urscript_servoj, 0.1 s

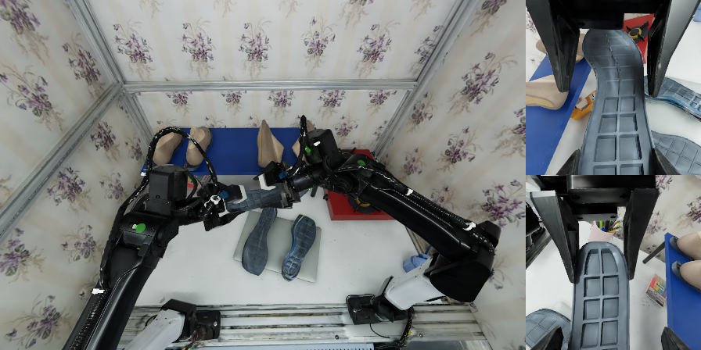R joints 40 92 94 -40 -39 -53, 247 57 337, 5 88 -46, 90 16 41, 75. L joints -17 58 68 -47 40 52, 228 122 325, 41 -78 -47, -89 -23 -39, 54. Camera -74 83 789, 64 -6 -76, -8 -100 1
servoj([0.6914, 1.5997, 1.6358, -0.7014, -0.6882, -0.9173]) # right
rq_move(54) # right
servoj([-0.2962, 1.0183, 1.1895, -0.8255, 0.6967, 0.9087]) # left
rq_move(110) # left

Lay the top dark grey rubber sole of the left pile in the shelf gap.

servoj([0.5574, 1.5698, 1.7772, -0.9644, -0.7203, -1.0525]) # right
rq_move(1) # right
servoj([-0.2954, 1.0137, 1.1927, -0.8081, 0.7109, 0.9123]) # left
rq_move(222) # left
